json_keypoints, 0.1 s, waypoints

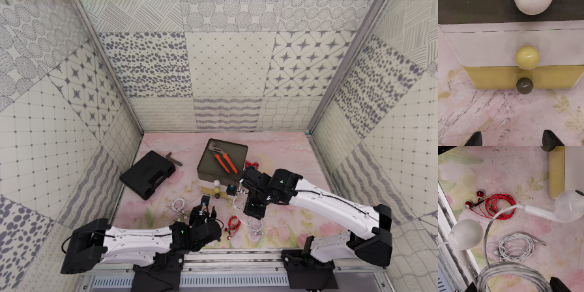R 151 -61 200, 11 21 -97, 94 -35 3, 55. L 181 108 116, 85 -20 -49, -25 -97 -4, 50. Camera -101 57 878, 64 0 -77, -1 -100 0
{"right": {"points": [138.2, -87.0, 316.0, 116.4, -48.3, 198.5, 186.5, -74.5, 200.6]}, "left": {"points": [78.5, 131.1, 174.8, 171.9, 73.8, 114.7, 189.2, 141.6, 117.7]}}

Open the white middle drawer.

{"right": {"points": [140.1, -83.0, 313.4, 127.4, -48.5, 195.8, 179.9, -67.6, 197.8]}, "left": {"points": [106.0, 113.9, 179.8, 198.2, 49.1, 125.8, 218.6, 115.6, 125.7]}}
